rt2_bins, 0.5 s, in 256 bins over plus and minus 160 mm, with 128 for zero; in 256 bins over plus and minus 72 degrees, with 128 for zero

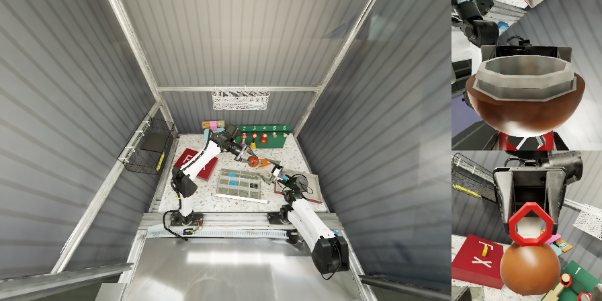R 206 -149 289, 48 85 23, 71 -53 47, 90. L 221 -93 333, -38 -84 -38, 72 -53 45, 40. Camera -147 49 897, 61 1 -79, -1 -100 -2

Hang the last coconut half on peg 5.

0 138 141 130 128 128 129 11 128 128 128 128 128 128 255
